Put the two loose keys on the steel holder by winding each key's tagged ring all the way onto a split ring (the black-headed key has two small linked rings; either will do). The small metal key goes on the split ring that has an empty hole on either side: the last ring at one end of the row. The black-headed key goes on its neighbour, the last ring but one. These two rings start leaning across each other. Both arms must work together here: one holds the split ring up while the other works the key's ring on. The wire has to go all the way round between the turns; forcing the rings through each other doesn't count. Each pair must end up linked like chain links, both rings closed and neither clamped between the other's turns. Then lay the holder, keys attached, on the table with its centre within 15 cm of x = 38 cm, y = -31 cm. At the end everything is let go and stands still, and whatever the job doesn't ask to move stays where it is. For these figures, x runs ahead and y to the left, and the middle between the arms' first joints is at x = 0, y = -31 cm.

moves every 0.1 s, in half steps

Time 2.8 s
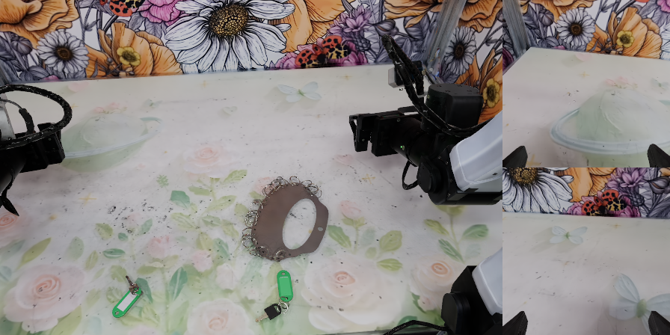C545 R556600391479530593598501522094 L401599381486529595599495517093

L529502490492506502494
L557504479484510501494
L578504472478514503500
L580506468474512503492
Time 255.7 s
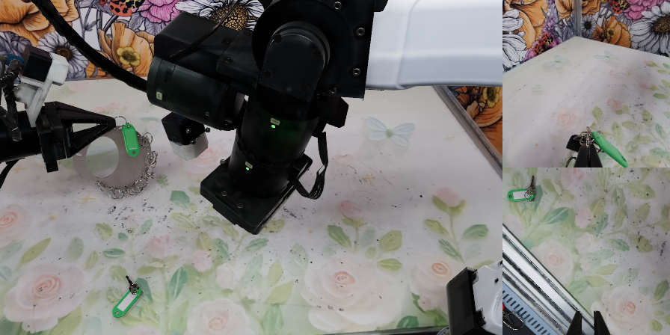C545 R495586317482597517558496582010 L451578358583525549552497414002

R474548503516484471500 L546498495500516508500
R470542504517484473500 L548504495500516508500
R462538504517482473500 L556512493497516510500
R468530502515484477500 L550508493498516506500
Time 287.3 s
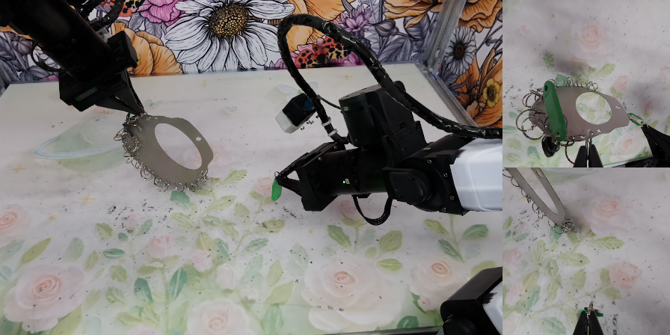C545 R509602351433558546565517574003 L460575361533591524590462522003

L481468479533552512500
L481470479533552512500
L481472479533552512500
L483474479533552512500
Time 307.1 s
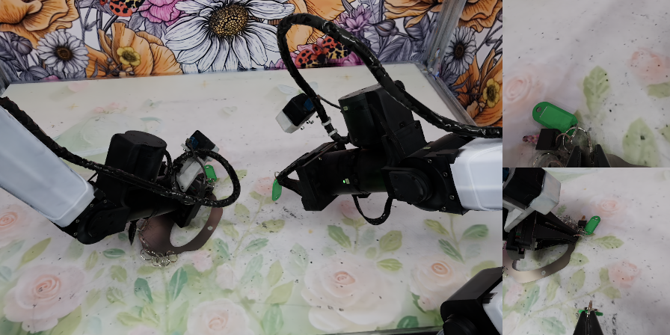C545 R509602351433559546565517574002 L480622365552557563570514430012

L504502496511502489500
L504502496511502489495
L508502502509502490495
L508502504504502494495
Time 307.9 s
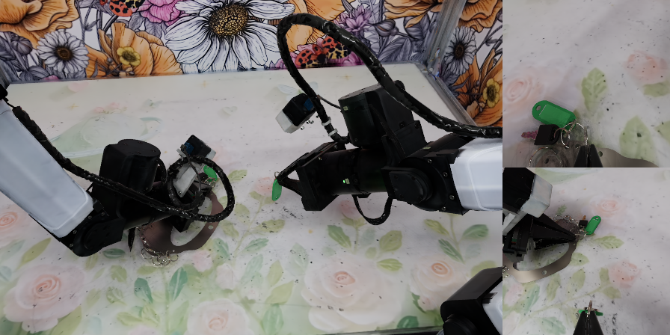C545 R509602351433559546565517574002 L480622364555551566570515430003

L504500502500502498505
hold
hold
hold
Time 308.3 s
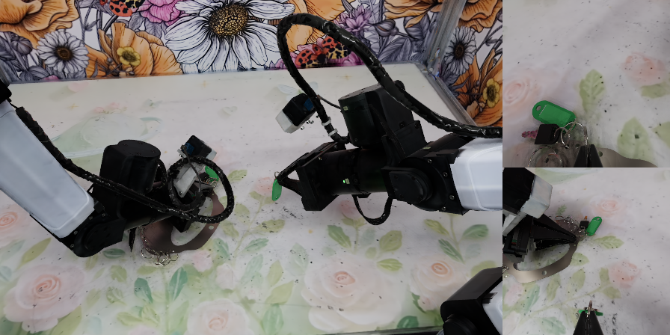C545 R509602351433559546565517574002 L481622364556551565569514429003

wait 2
L500498500491500510500
L498496500481500521500
L494494496472500529500
L488492491468500534500
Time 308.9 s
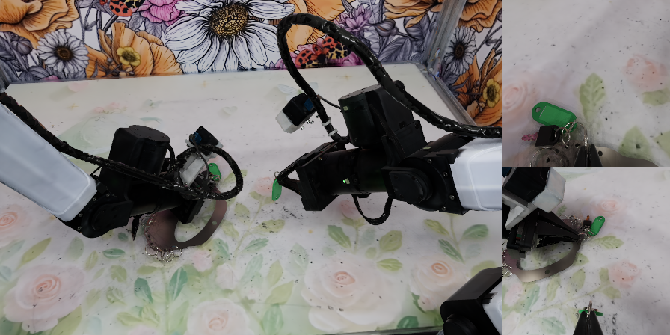C545 R509602351433559546565517574002 L482620366553559561568512428003

L485496485466500538500
L481504479462502542500
L477506475462502542500
L473504475462502542500
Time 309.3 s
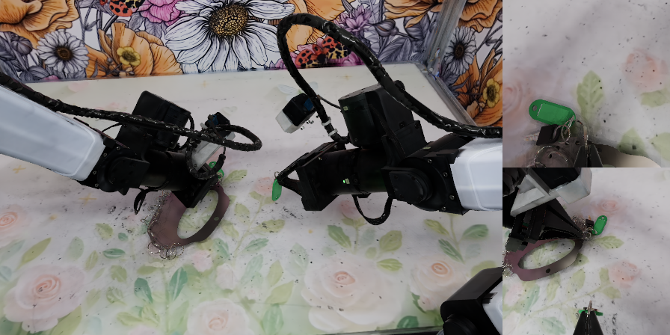C545 R509602351433559546565517574002 L483619366544575549566510425003

L471504474464502544500
L471508474462504544500
L471516472459504546500
L468524468457504546500
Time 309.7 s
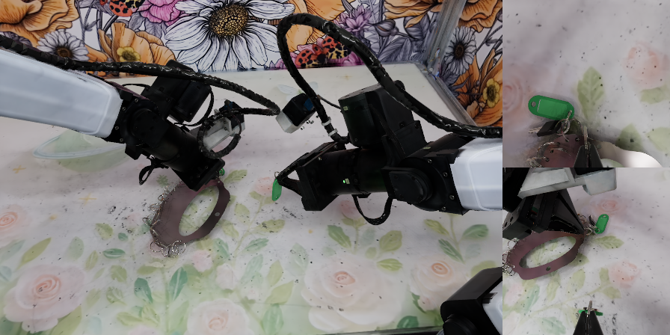C545 R509602351433559546565517574002 L484617367532588536564508423003

L466522464459504548500
L464516464459504548500
L464514464459504548500
L462512464457504548500
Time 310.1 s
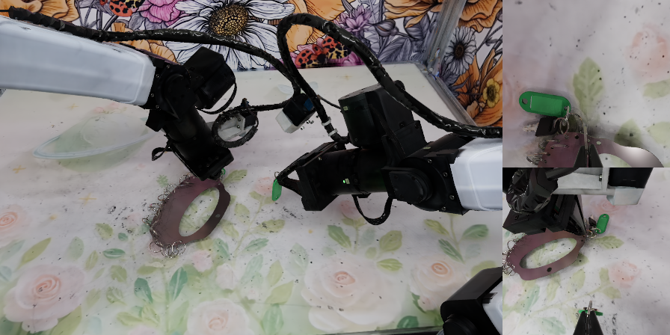C545 R509602351433559546565517574002 L484618367517596520562505421003

L460512462457504548500
L460512460457504548500
L458512458457506548500
L458510458455506548500
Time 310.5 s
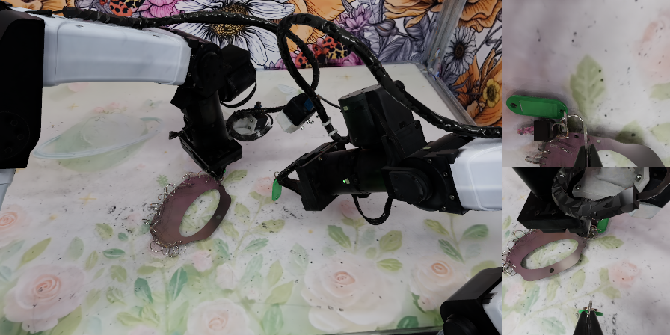C545 R509602351433559546565517574002 L485620368502600505560502420003

L456508456455506548500
L454504455453506550500
L454500453464506540500
L453498451472506533500
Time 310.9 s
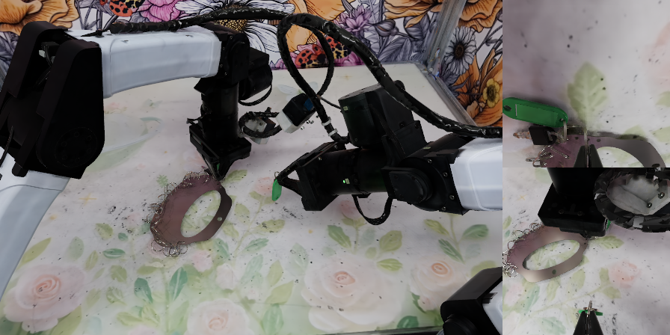C545 R509602351433559546565517574002 L485621369491599493560500420003

L453498449479504527500
L458500458481504521500
L464500466485504519500
L468500470487504517500
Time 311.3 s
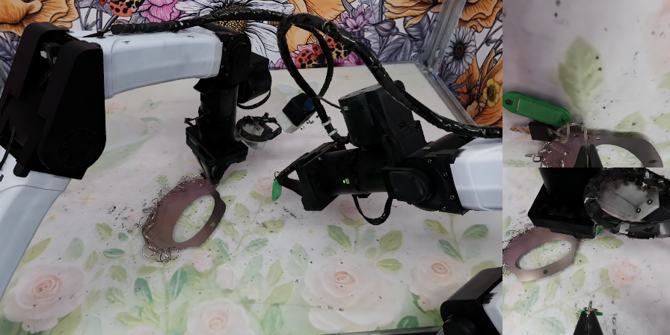C545 R509602351433559546565517574002 L482621366485598488559499420003

L471502472487504515500
L477500479489504511500
L485500485494502508500
L491500489
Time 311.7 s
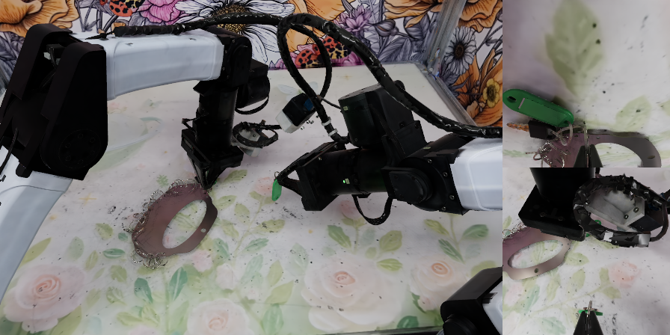C545 R509602351433559546565517574002 L479621363480597484558499419003

L496500496
hold
hold
hold
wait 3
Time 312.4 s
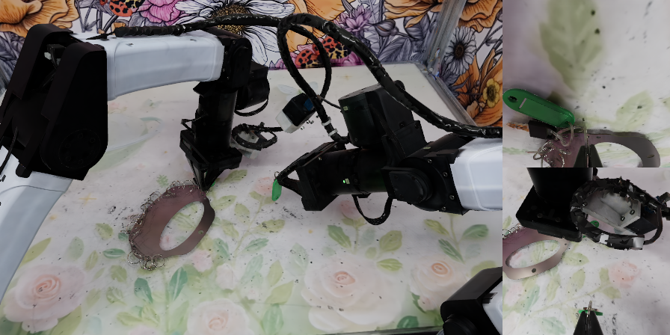C545 R509602351433559546565517574002 L479621362478596483558499419003

L504500502
L504500502
L504500502
L504500502500500498514
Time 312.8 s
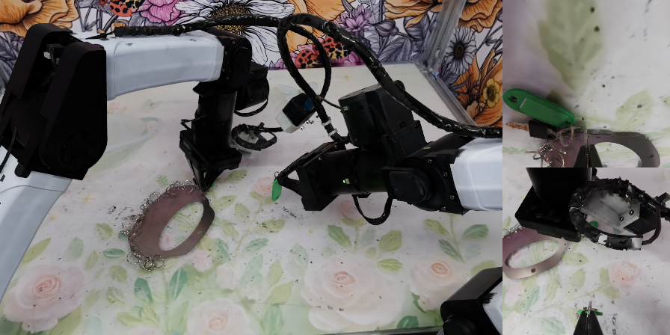C545 R509602351433559546565517574002 L479621362478596483558499419005

L504500504502500498509
L504498504
L504496504
L502494502
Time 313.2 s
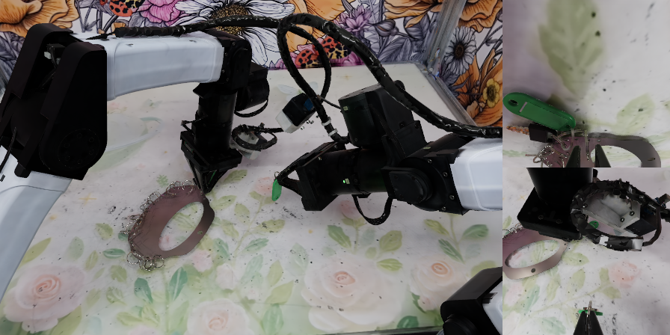C545 R509602351433559546565517574002 L479621362479596483558499419012

L502494502
L502494502
L500496500509500486500
L500496500517500475500
L498492502526500465500
L513480519537500454500
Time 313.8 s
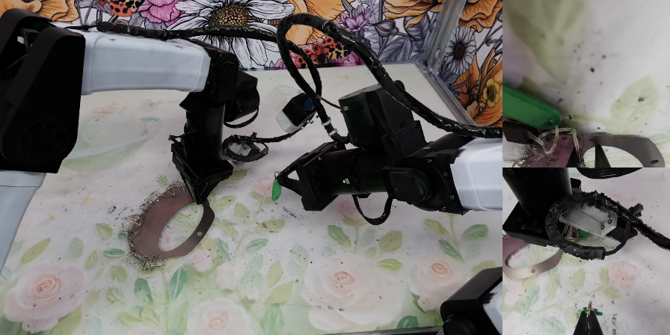C545 R509602351433559546565517574002 L476623357484598487557498418012

L520480531541500448500
L520486535541500446500
L522490537539500446500
L524488537539500446500
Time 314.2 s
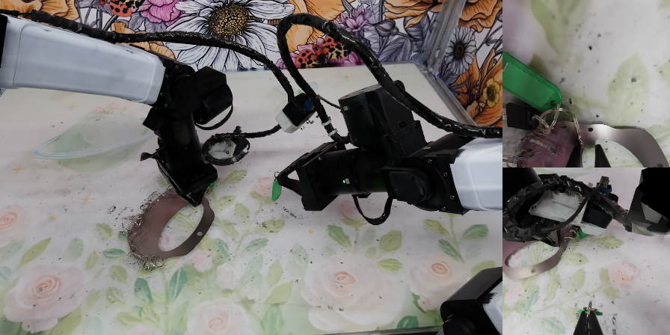C545 R509602351433559546565517574002 L475623357505600501558498418012

L528484538541500446500
L528482538543500446500
L526482535541502448500
L524484535541502448500
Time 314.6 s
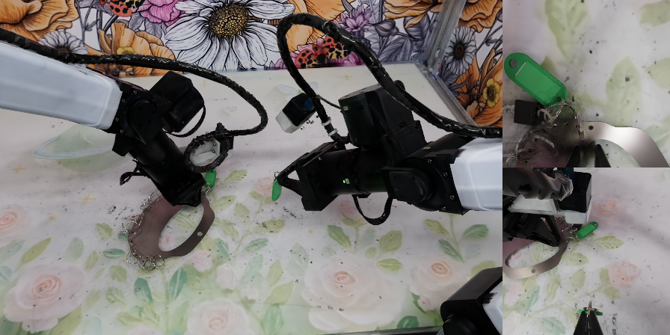C545 R509602351433559546565517574002 L475623357523596515558498419012

L522486533539502448500
L520486529539502450500
L519488527539502450500
L515488523539502452500
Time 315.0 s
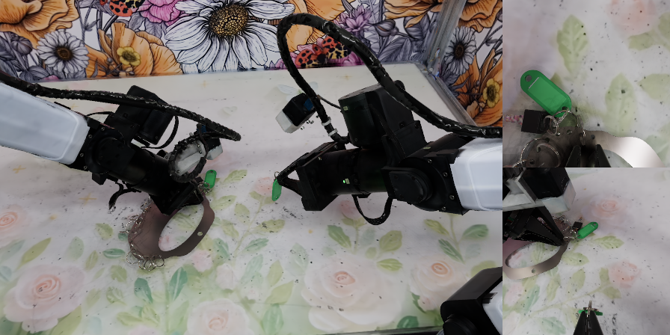C545 R509602351433559546565517574002 L476623359547582531557498418012

L511490521537500454500
L507490516535500454500
L505492514533498454500
L505494512533498454500
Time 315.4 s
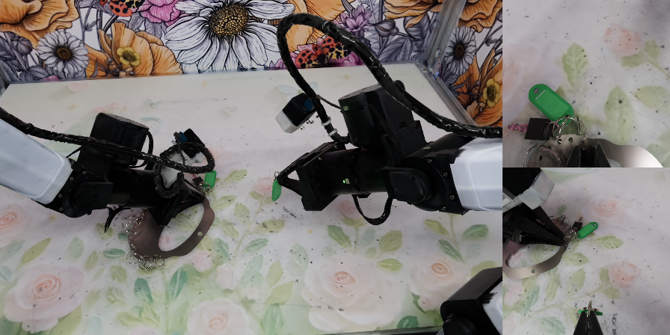C545 R509602351433559546565517574002 L477622359563564544557500418012

L503494512524498467500
L502494508513498479500
L498496506505498490500
L496496504502498492500
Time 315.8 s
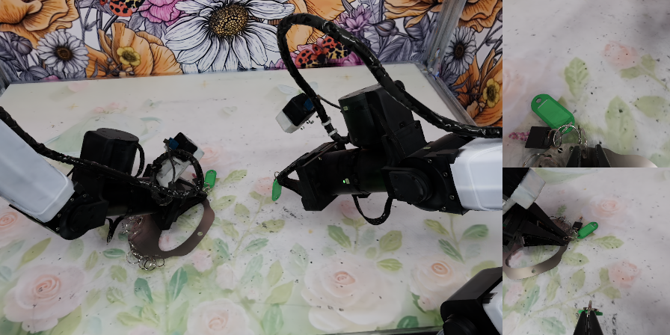C545 R509602351433559546565517574002 L478622360569555548557500418012

L496496504502498494500
L496496504
L498496504
L498496504
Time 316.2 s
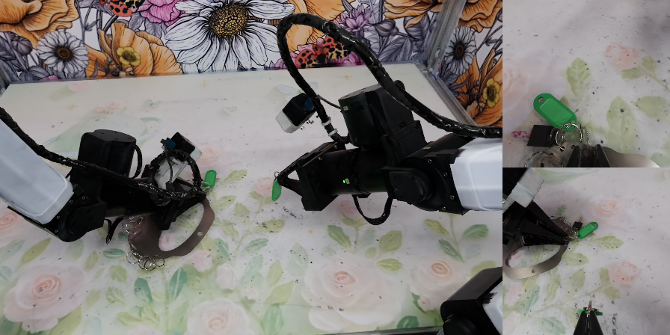C545 R509602351433559546565517574002 L477622360569553548557499418012

L500496502
hold
hold
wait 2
L502498500508496506500
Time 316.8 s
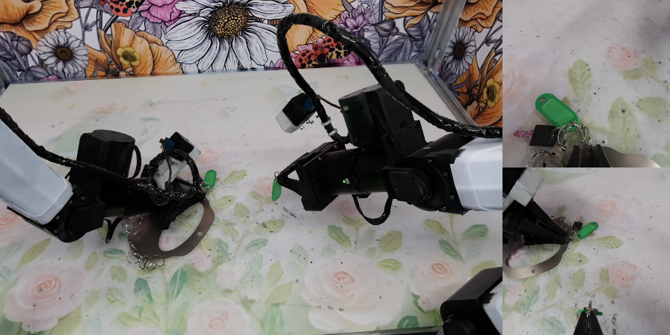C545 R509602351433559546565517574002 L477622361569553549558499419012

L502498500513492511500
L500498502521486517500
L500496504525484519500
L496496506521486517495
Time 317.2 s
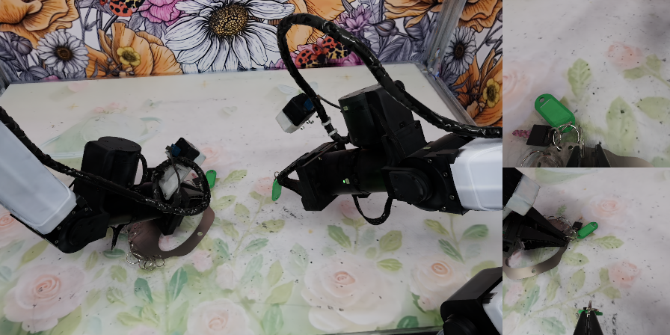C545 R509602351433559546565517574002 L478622360564552556561509421010

L491494510513488511495
L491496510510492509495
L496496506506496506500
L498496504506498504500
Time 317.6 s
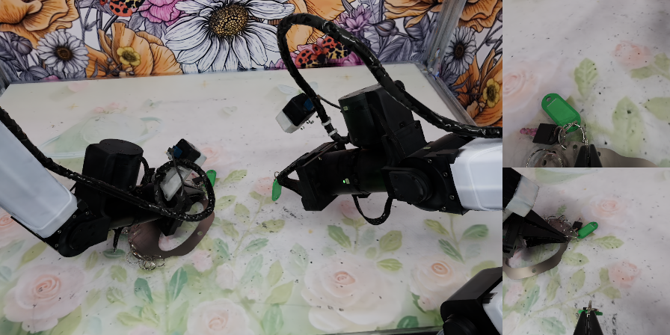C545 R509602351433559546565517574002 L477622361561552559563512423002

L500496502506498504500
L500496502
L500496502
L500496502
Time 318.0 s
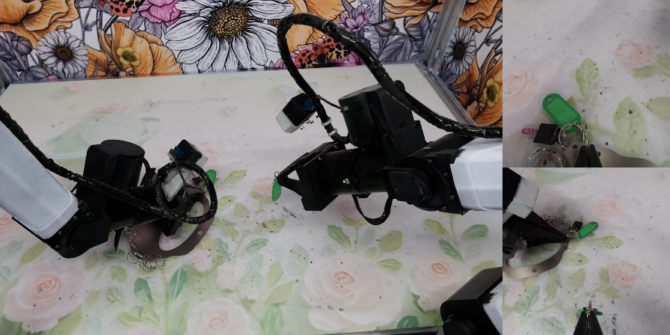C545 R509602351433559546565517574002 L477622361560552560563514424002

L500496500
L498496500
L500496500
hold
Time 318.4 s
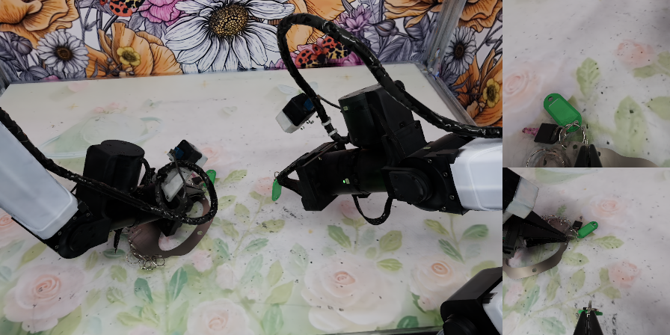C545 R509602351433559546565517574002 L477622361560552561564515424002

hold
hold
hold
hold
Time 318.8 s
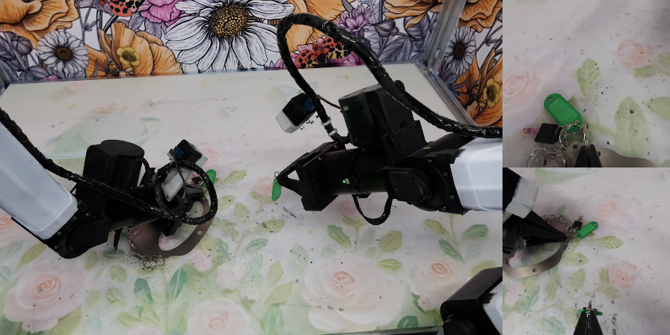C545 R509602351433559546565517574002 L477622361560552561564515424002

hold
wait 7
R479512509498484504500 L500498502498502496500
R461524518493470510500 L502496502499506490500
R441532525493458514500 L506490504497512480500
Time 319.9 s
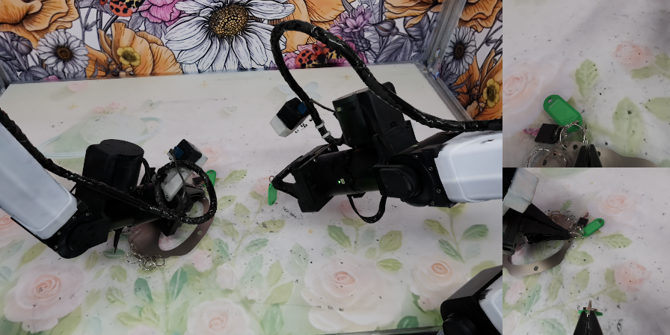C545 R506607352430561538560521577002 L477621361561551560563514423002

R432522530495452518500 L510486509498516470500
R424504528501448524500 L512486509496520462500
R424498530503446526500 L516486505494522458500
R437504521505460520500 L518482503496522462500
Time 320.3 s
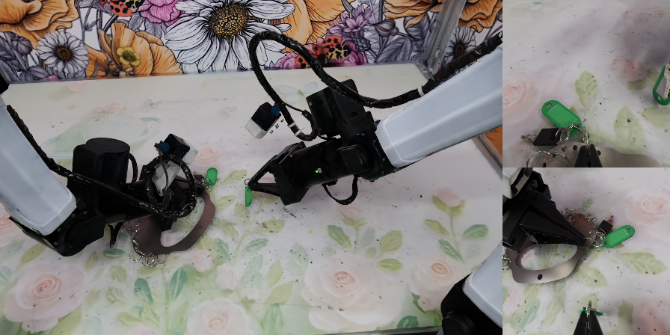C545 R496612357419556518540529587002 L478619362573542555559503419002

R449510509503474514500 L518480503498518468500
R460512502504484508500 L514488501497514480500
R462520504502490504500 L510496499499510488500
R472518502500494502500 L506500500498506492500
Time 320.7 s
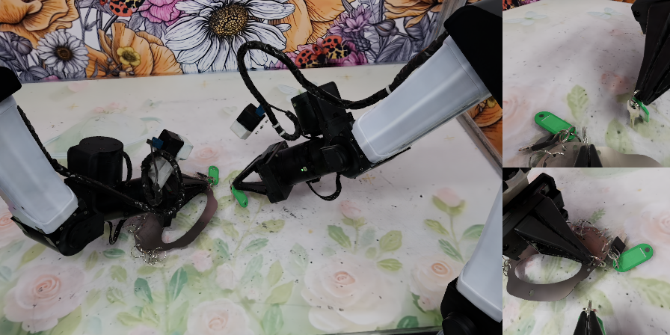C545 R490614359416553513533529590002 L479617362579535550555498416002

R478512505 L504502504498504494500
R477504509 L502504504
R475502513 L500504504
R475506511 L500504502
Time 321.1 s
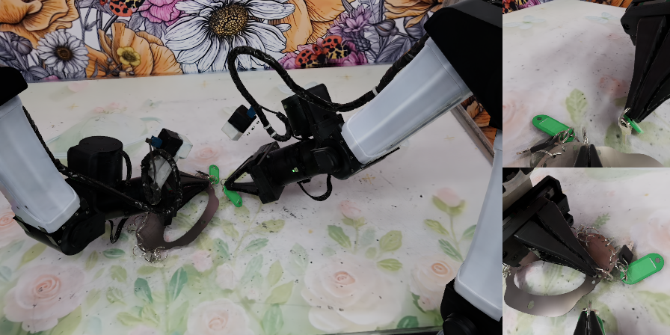C545 R486614359415552512530529591002 L480617362581533549553497415002

R481508509 L498506500
R483510509 L498506500
R483510509 L498506500
R481510511 L498506500
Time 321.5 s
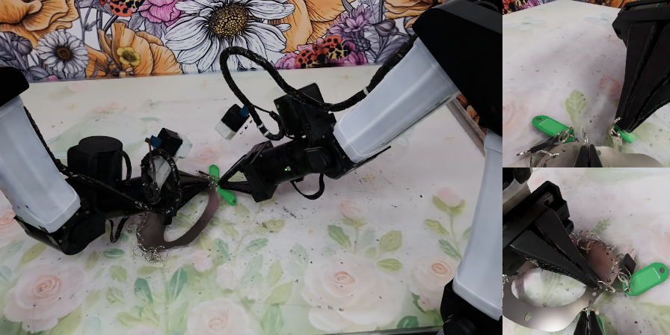C545 R483615360415551512530529591002 L480617362581532549553496415002

R487510509 L498506500
R494508508 L498506500
R498510504 L498506500
R498510504 L498506500
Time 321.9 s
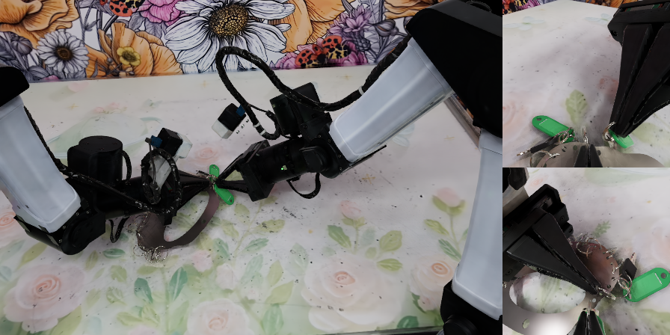C545 R482615361415551512530529591002 L480617362581532549553496415002

R498508504 L498506498
R498510502 L498506498
R498508502 L498506498
R500506500 L498506500
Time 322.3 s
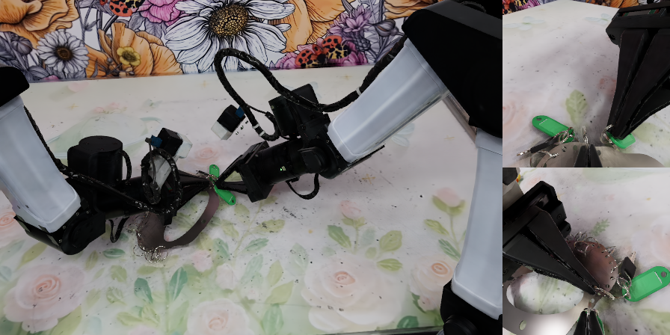C545 R482616361416552512531529590002 L480617362581532549553496415002

L498506498
L498506498
L498506498
L498506498
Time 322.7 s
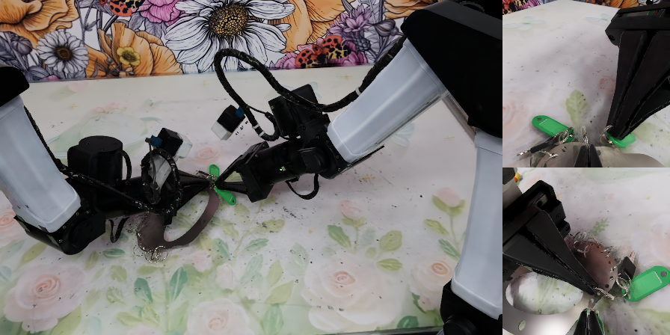C545 R482616361416552512531529590002 L480617362581532549553496415002

L498506498
L498506498
L498506498
L498506498
L498504498
R500500502502500498500 L498504498
R500500502504498498500 L500504498
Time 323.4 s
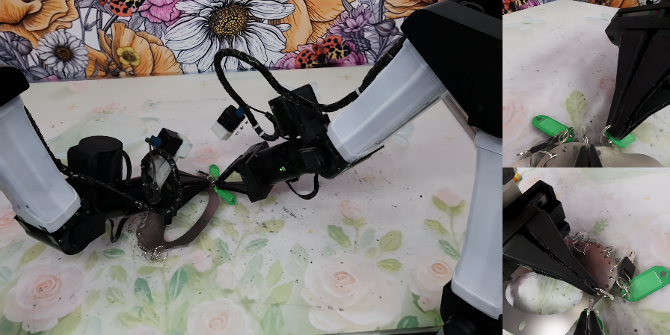C545 R482616361416552512531529590002 L480617362581532549553496415002

R498498504510496495500 L500504498
R498498506517494491500 L500504498
R498498506519492489500 L500504498
R498498506521490489500 L500504498
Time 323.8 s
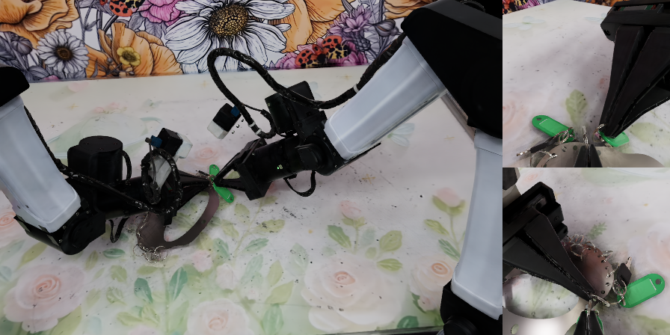C545 R481615363417554514530522593002 L480617362581533549553496415002

R500498504519492489500 L500504498
R500498502515494491500 L500504498
R502498498510496493500 L500504498
R502496500506496496500 L500504498
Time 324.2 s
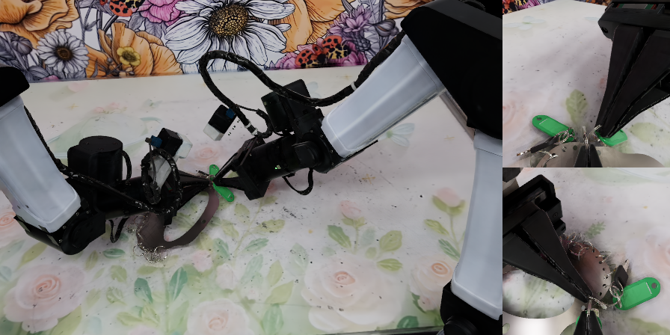C545 R481616363419556515528516595002 L480617363581533549553496415002

R502494500 L500504498
R500492500 L500504498
R502494498 L500504498
R502494498
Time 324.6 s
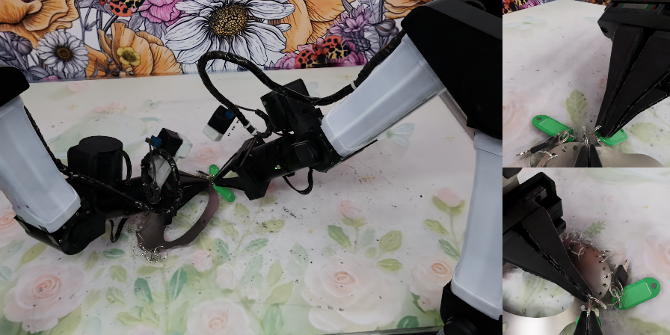C545 R481616363419557515528514595002 L480617363581533549553496415002

R500494498
R500492500
R500492500
R500492500
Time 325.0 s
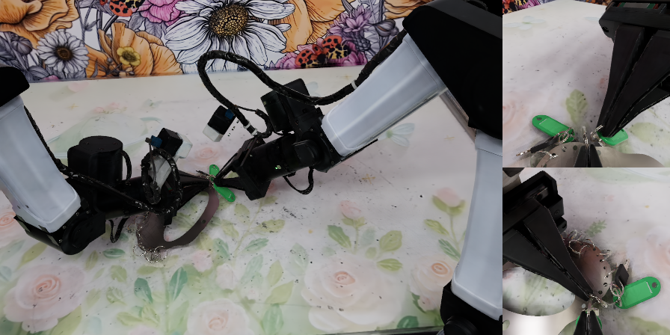C545 R481616363419557515527514595002 L480617363581533549553496415002

R500494500
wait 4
R500502500
R498502502
R498502504
R498502506
R498502506
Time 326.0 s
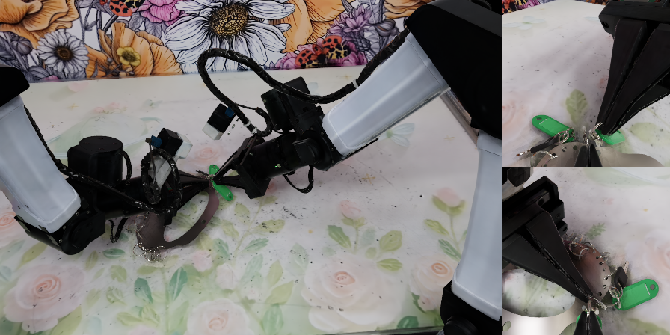C545 R481615363419556515527514595002 L480617363581533549553496415002

R498502504
R498504502
R498504502
R498504502
